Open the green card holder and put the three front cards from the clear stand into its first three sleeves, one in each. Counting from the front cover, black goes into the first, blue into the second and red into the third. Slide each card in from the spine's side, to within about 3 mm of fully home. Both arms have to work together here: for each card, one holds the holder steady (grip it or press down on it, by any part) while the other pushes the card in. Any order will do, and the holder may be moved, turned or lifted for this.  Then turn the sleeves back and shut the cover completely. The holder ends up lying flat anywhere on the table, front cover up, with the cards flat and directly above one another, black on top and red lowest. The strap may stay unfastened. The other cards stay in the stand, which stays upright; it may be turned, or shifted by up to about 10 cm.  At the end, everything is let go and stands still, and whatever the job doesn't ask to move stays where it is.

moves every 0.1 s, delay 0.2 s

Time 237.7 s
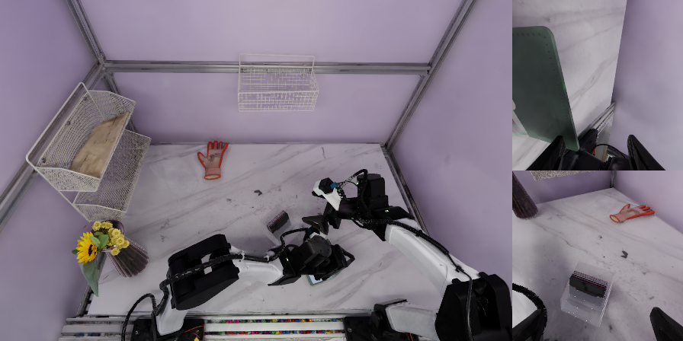C551 R542680359420547536542501591095 L572706323584550518549414513057

L511530504500498505500
L508524504500498503500
L493500500502498499500
L482477498503498495500
L470465494506500494500
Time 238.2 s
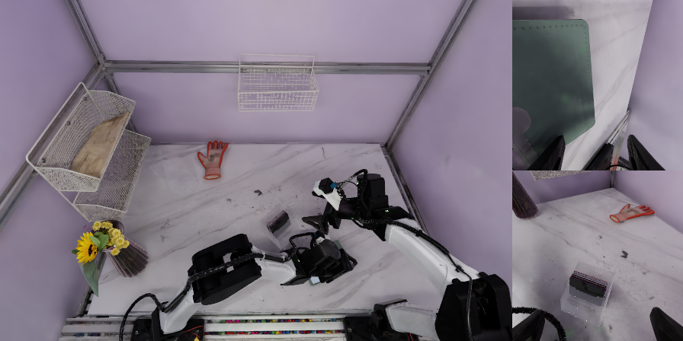C551 R542680359420547536542501591095 L576718324581556517554417515057

L466453494509501492500
L462461492518507494488
L457476488526513498488
L457491489534516504484
L461496493539518506490
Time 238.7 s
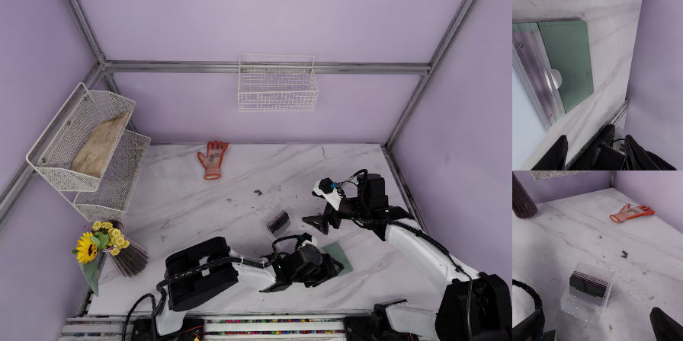C551 R542680359420547536542501591095 L559711317583552518552415504046

L473493499544520507486
L481491503548520508491
L485490506550520509486
L485492506551520510490
R491515498500507500500 L484493506552520510486
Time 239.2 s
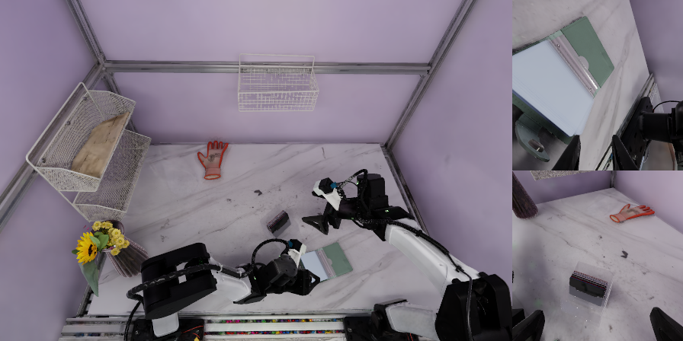C551 R542680359420547536542501591095 L545716313582554520557431455024

R482530496500514500500 L484493506552520511491
R475543495500520500500 L485493504552521511486
R474544501502524501500 L486491504552521511490
R478533512505526502500 L493488505539515506500
R481527519506526503500 L499485505526509502500
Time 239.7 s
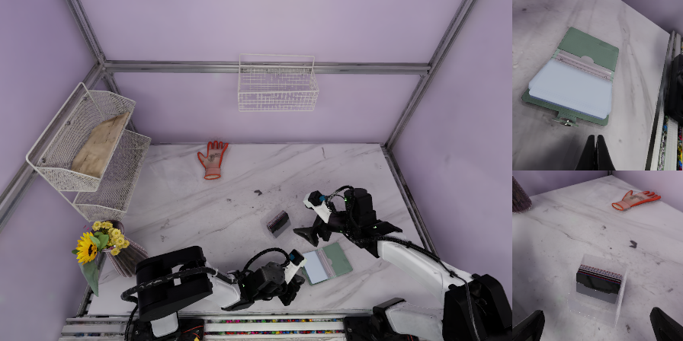C551 R534694352425552542551504586095 L537720314579554528546478414000

R484523522507524503500 L505483506516504498500
R485521521507522504500 L504485505510502498500
R491510518507517504500 L503487504507501498500
R497500515506512504500 L502490503505500498500
R502491512506508504500 L502491502503499498500
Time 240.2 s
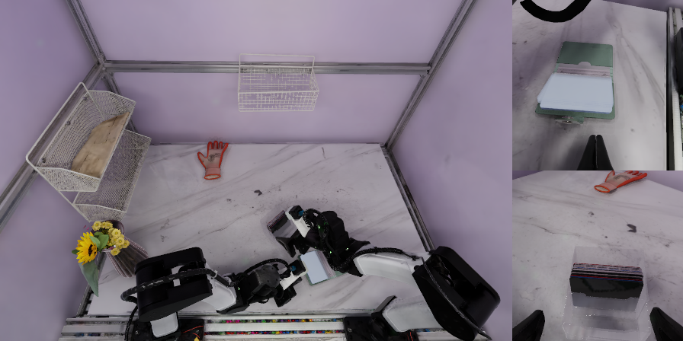C551 R526709354437553557568501574095 L536718315580551531538497408000

R502493508505505503500 L502493501
R501497504503503502500 L501496501
R501499503502502501500 L500498501
R501502501
R501503499
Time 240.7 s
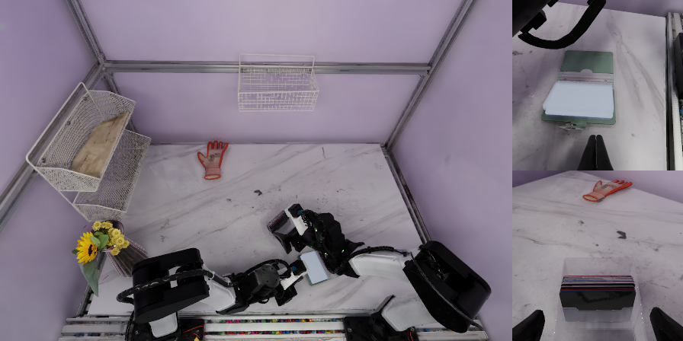C551 R526706357439548563572500569095 L536716315581548533538499408000

R500504499
R500503499
R499502499
hold
hold
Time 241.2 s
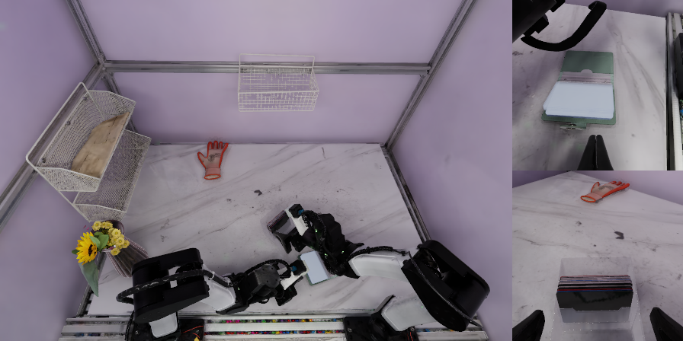C551 R527706357440548564573500569095 L536716315581548533538499408000

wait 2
R498502502
R496503504
R494503506
R491499507
R492493508503500502500
R491490510503500502500
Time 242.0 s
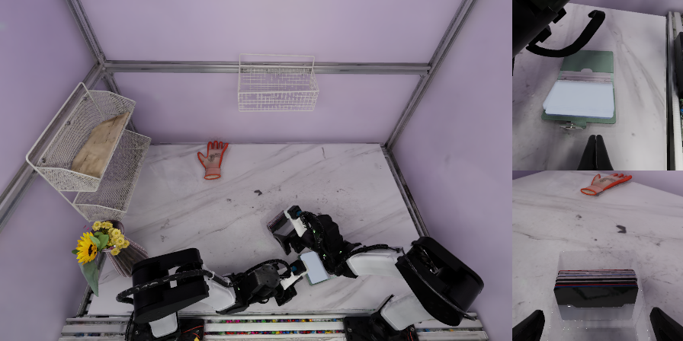C551 R526711357441551562572500569095 L536716315581549533538499408000

R491490511503500502500
R491491511503500502500
R493492509503500502500
R494492508503500502500
R494492508503500502500
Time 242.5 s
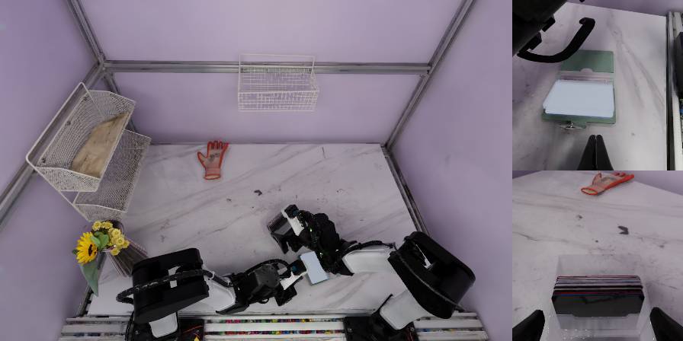C551 R524711359440550562572500569095 L536716315581549533539499408000

R493492508502500502500
R493492508
R493491508503500502500
R494491507
R495492506
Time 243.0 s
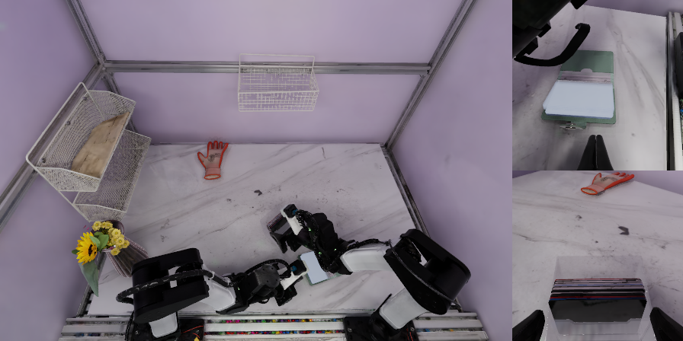C551 R523711360440550562572500569095 L536716315581549533539499408000

R495491506
R496491506
R496492505
R497493505
R498496503
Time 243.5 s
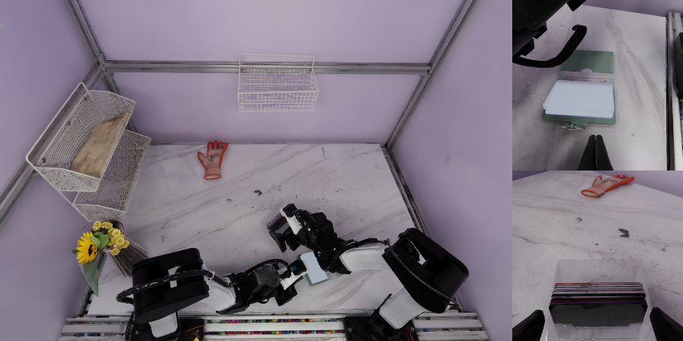C551 R523710360439549563572500569095 L536716315581549533539499408000

R499498501
hold
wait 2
R500500500500500500495
R500500500500500500495
R500501500499500500492
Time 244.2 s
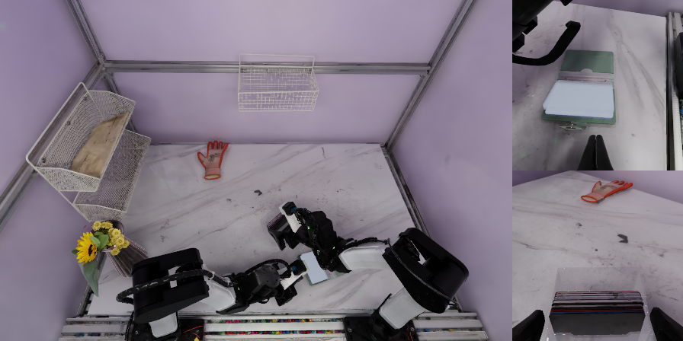C551 R522709361439547564572500569093 L536716315581549533539499408000

R500501500500500500492
R500500500500500500492
R500500500500500500492
R500500500499500500495
R500501500499500500495
